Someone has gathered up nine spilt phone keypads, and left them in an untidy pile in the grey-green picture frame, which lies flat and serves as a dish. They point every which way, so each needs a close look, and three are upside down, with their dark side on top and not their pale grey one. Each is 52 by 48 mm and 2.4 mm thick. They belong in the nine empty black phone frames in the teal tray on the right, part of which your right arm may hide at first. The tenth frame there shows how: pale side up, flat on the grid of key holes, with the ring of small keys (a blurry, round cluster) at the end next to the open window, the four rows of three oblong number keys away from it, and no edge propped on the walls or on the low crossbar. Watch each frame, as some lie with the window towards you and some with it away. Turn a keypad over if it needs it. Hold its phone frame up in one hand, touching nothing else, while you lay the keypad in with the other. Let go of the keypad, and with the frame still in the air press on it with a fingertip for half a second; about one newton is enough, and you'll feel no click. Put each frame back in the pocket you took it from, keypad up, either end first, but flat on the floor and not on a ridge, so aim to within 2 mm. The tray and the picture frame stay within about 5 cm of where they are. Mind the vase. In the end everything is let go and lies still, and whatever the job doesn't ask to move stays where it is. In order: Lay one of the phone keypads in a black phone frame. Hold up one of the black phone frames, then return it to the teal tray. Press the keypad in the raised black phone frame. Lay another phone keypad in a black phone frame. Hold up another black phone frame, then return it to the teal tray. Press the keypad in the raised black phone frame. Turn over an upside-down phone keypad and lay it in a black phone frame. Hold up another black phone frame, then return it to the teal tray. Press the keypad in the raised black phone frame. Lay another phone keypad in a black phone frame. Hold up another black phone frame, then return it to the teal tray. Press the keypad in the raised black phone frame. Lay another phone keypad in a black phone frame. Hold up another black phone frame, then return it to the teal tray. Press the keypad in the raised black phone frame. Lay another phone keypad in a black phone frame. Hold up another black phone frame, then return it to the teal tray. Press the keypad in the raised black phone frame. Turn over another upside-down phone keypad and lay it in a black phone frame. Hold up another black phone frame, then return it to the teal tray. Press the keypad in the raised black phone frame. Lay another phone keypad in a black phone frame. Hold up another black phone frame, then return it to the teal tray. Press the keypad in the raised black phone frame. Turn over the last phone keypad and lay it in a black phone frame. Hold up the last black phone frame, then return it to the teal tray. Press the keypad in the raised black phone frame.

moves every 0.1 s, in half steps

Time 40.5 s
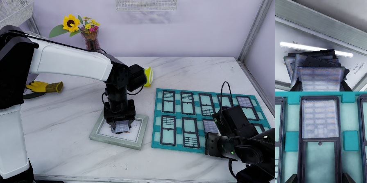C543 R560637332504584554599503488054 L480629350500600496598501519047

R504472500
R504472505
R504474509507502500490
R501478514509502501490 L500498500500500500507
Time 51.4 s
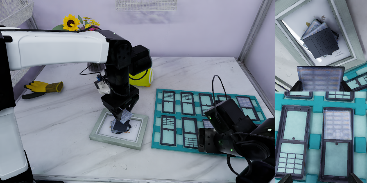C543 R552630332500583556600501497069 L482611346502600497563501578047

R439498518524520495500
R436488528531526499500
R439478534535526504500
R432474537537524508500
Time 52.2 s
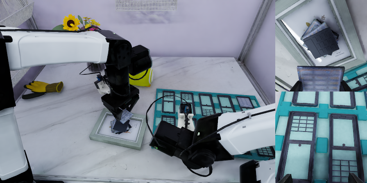C543 R530631336507572569600498492069 L482611346502600497563501578047

R477490517522512501500
R476494514520510498500
R481494512518510497500
R486492513517508498500
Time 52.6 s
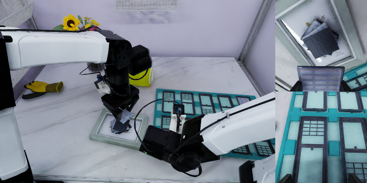C543 R524631337508568573600499490069 L482611346502600497563501578047

R497492510515508497500
R502496508514506496500
R500500507515506495500
R499504506516504493500
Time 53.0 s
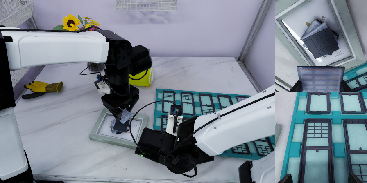C543 R522631338508566575599500489069 L482611346502600497563501578047

R496504507517504494500
R500500507515506495500
R503496506514506496500
R508492507511506497500
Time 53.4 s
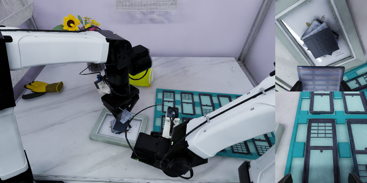C543 R520632338509563577599500489069 L482611346502600497563501578047

R511494504509504496500
R512496503508504493500
R514496504507504492500
R512498503506502494500
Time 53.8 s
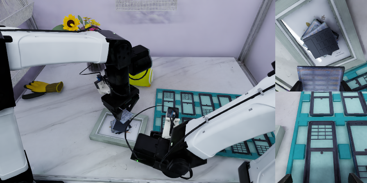C543 R520631339510561579599500488069 L482611346502600497563501578047

R509498501503502495500
R507500500
R505500499
hold
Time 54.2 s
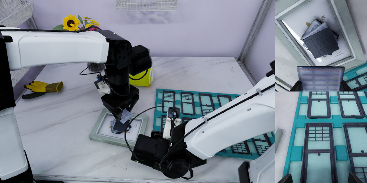C543 R522631339511560580599499487069 L482611346502600497563501578047

hold
hold
hold
R498510499
R497518498
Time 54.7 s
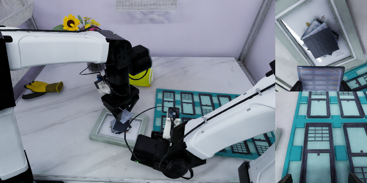C543 R522631339512560579599497487069 L482611346502600497563501578047

R497518498
R498518496500500504500
R498514496499500506500
R499514497
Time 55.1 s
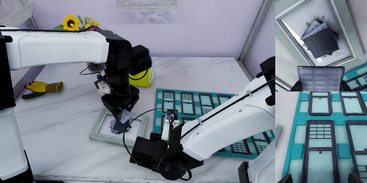C543 R521633339511560579599498487069 L482611346502600497563501578047

R505516496
R506516497
R507518495
R508520493
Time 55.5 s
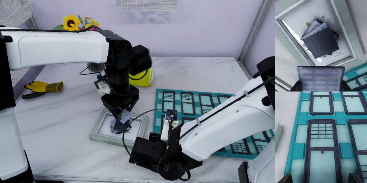C543 R520634339511560580599499487069 L482611346502600497563501578047

R508522493
R508522493
R508522493
R508518493
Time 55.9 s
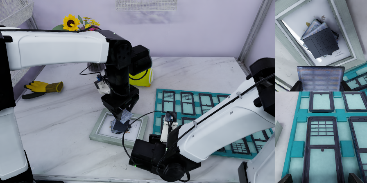C543 R520635339511560579599499487069 L482611346502600497563501578047

R508514493
R509512496
R509512496
R511512497
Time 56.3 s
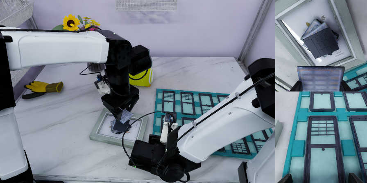C543 R520636338511560580599499487069 L482611346502600497563501578047

R512512495
R509510496
R504506498
R501504498
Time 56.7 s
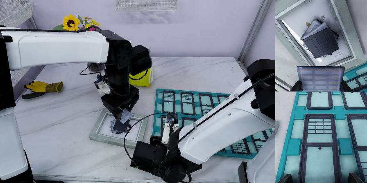C543 R521636338511560579599499487069 L482611346502600497563501578047

hold
hold
hold
hold
R500502500499498502479 L521496491499508502500
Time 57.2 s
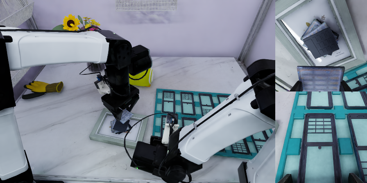C543 R521637338511560579599499487065 L482611346502600497563501578047

R500502500499498502479 L542496483497518501500
R500500500500498500480 L553500475496524502500
R499500497497498501486 L549506471496528502500
R499496497497498501487 L526504478496518502500
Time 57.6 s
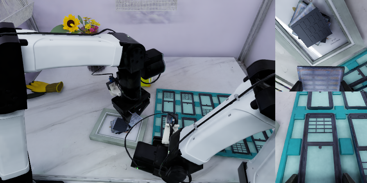C543 R521637338510560580599500488054 L491612343501600497572501570047

R501490498497500501487 L510500487496510502500
R498476499 L499496497
R498462499 L498494499
R497446501 L497496501
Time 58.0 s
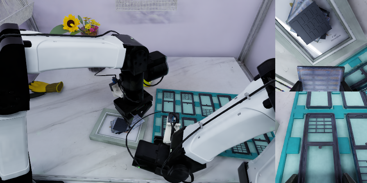C543 R521635337510562578599499488054 L492612342501600496574502568047

R493434505 L498496499
R493440505503488499490 L498496499
R495450501504478498490
R489460491503464495490
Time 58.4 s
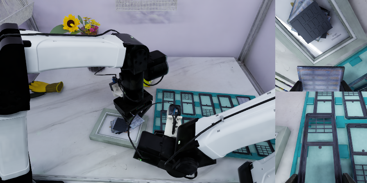C543 R520627337504562579600502494054 L492612342501600495574503567047

R484468484502458492490
R472474477503452495490
R460476470503448495490
R454482467504446498490
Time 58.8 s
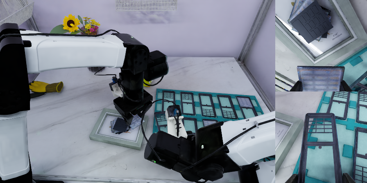C543 R518624332487563577599500517054 L491612342500600495574503567047

R449482468504446498490
R461486480503462499490
R459484483504466500490
R459486483503468502490
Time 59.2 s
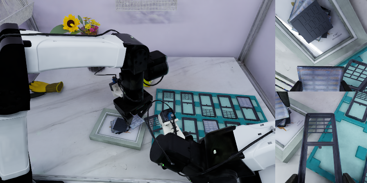C543 R513624328474564572593497536054 L491612342500600495574503567047

R460486482505466503490
R466484487504474505490
R466482492503476506490
R466482494503476506490
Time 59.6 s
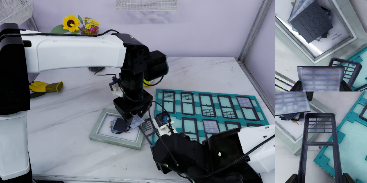C543 R510625325465565568587497549054 L491612342500600495574503567047

R465480496503476506490
R467480497505478507490
R468478503505476507490
R471478506504472509490
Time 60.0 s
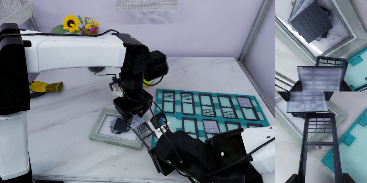C543 R507625324458566563581497558054 L491612342500600495574503567047

R474478506504478509490
R473476503504484509490
R475478499505488507490
R480480502505494507490
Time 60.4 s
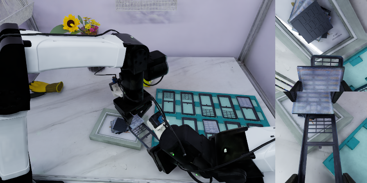C543 R507625324454566559577497564054 L491612342500600495574503567047

R481478505504496509490
R483478506506498510490
R485480505504498509490
R488484505503500506490
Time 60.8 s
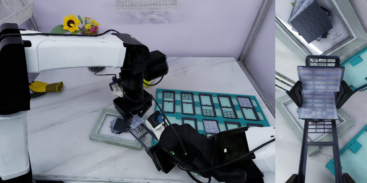C543 R505623324451564559576498565054 L491612342500600495574503567047

R494488503
R496492502
R496492502
R498492503
R496492502
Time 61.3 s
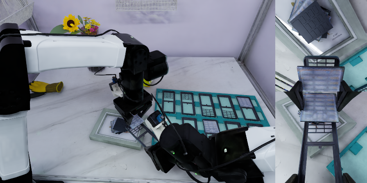C543 R504622324450563559576498565054 L491612342500600495574503567047

R499494502
R499496502
hold
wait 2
L505508496499500497500
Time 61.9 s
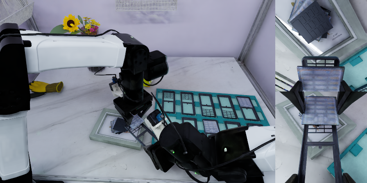C543 R504622324450563559576499565054 L492612342501600495574503567047

L507516492498498496500
L506522490
L501522487
L500522484496496500500
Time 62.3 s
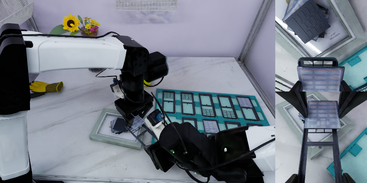C543 R504622324450563560576499565054 L493614342503600495574501567047

L502522485
L501524482497496498500
L501524482
L501522482
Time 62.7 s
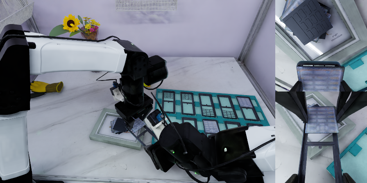C543 R504622324450563560576498565054 L493616342503600495573501569047

L502512485
L502508485
L500506484
L498506483
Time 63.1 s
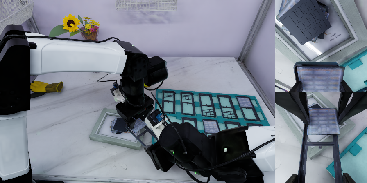C543 R504622324450563560576498565054 L493617342504600495572500569047

L498506483
L496504486
L500500493
L499496497
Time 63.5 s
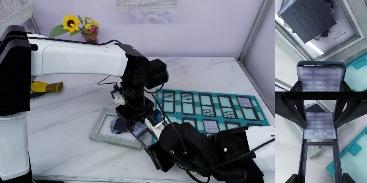C543 R504622324450563560576498565054 L493618340504600494572502569047

L498496499
L498496499
L498496499
L498496499
L498496499
L498496499
L498496499
L498496499
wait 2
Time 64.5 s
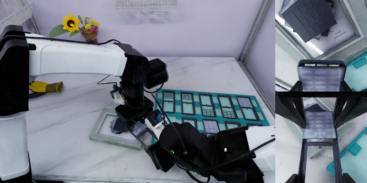C543 R504622324450563560576498565054 L493618340504600494572501569047

hold
hold
hold
L500500500498500499514
L500500500498500499509
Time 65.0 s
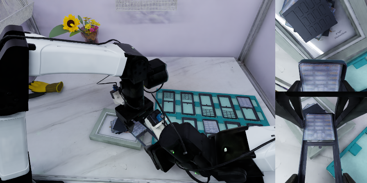C543 R504622324450563560576498565054 L493618340504600494572502569055

L500500500498500499505
hold
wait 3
L499494502
L498486499
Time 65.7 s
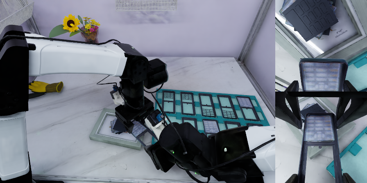C543 R504622324451563560576498565054 L493618339504600493572502569056

L489482491
L485480487
L486484488
L483494486
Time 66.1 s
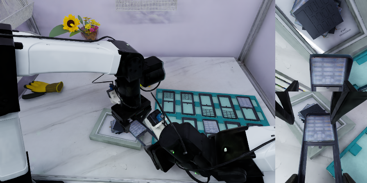C543 R504622324450563560576498565054 L490615338505600493572501569056

L487504486
L487508483
L492504486
L500502493
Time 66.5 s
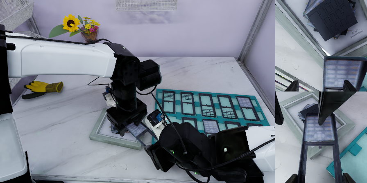C543 R504622324450563560576498565054 L487616335503600492573504569056

L506504497
L507512500
L505514499
L507510500
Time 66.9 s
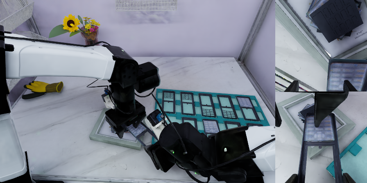C543 R504622324450563560576498565054 L486617334502600492573504569056

L511502502
L512498503
L511498502
L511500502
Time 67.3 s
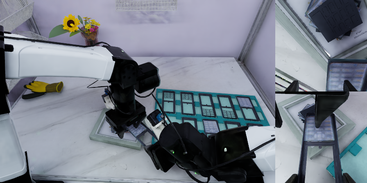C543 R504622324450563560576498565054 L487617334503600492573503569056

L508500502
L505500503
hold
hold
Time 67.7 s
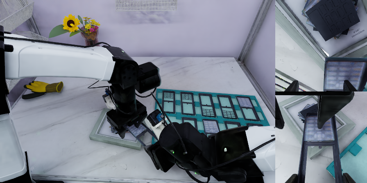C543 R504622324450563560576498565054 L487617334504600493572502569056

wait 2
L500510500
L500520500
L501532498
L501540498
L504530500
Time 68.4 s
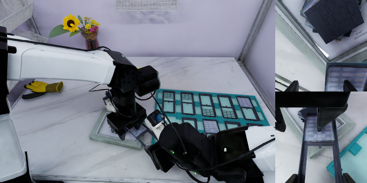C543 R504622324451564560576498565054 L487620334505600493572501569056

L503522502
R497494501 L501518503
R497494501 L499518502
R497494501 L499518502
R497494501 L499516502
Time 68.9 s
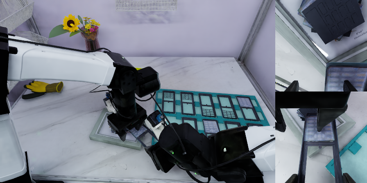C543 R505623324452564559576497565054 L488621334506600493572500569056

R496494500 L499516502
R496494500 L499514502
R495492501 L497514501
R495492501 L496512500
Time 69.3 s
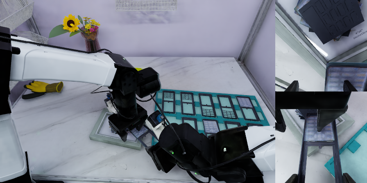C543 R505623324453565559576497564054 L489622334506600493572500569056

R494490503501500505490 L493492500
R492488502502500508490 L490474501
R492488502502500508490 L490464501
R492490502503500506490 L491458499
